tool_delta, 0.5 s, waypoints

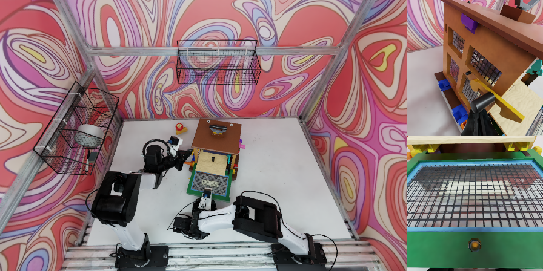R 11 887 346, 18 43 88, 98 3 -21, 43. L -74 765 516, 77 24 59, 64 -26 -72, 0. Camera 905, 0 77 63, 100 1 0

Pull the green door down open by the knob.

R505504450499498498499 L484492473504500500500
